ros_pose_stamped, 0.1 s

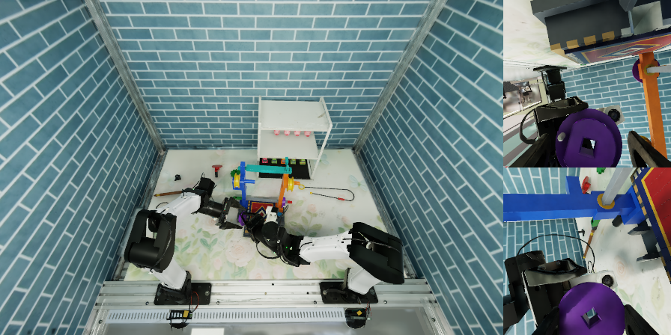R 235 78 130, 69 66 -31, -21 -22 -95, 57. L 241 92 130, -15 -92 -37, 97 -22 15, 72. Camera -122 58 892, 63 -1 -78, -1 -100 0
right_pose: {position: {x: 0.2354, y: 0.0775, z: 0.1305}, orientation: {x: -0.746, y: 0.310, z: -0.236, w: 0.540}}
right_gripper: {position: 0.0569}
left_pose: {position: {x: 0.2414, y: 0.0920, z: 0.1298}, orientation: {x: 0.670, y: 0.484, z: -0.398, w: 0.397}}
left_gripper: {position: 0.0724}

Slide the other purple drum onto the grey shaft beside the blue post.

right_pose: {position: {x: 0.2354, y: 0.0775, z: 0.1305}, orientation: {x: -0.745, y: 0.310, z: -0.237, w: 0.541}}
right_gripper: {position: 0.0159}
left_pose: {position: {x: 0.2412, y: 0.0920, z: 0.1307}, orientation: {x: 0.669, y: 0.483, z: -0.400, w: 0.399}}
left_gripper: {position: 0.0324}
